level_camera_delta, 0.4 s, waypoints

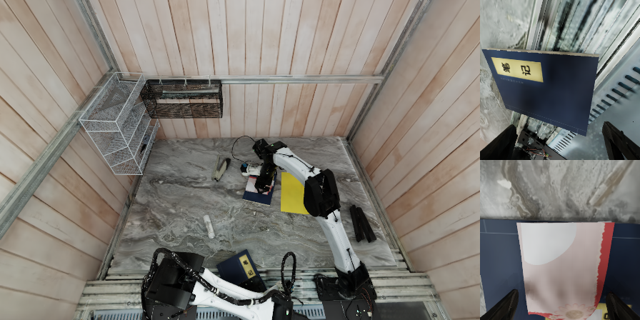R 97 843 556, -14 99 1, 28 3 96, 88. L 32 805 99, -18 92 35, 40 39 -83, 87. Camera 876, -1 77 64, 100 1 0

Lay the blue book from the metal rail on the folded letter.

R479462443494483506499 L500500500500500500501
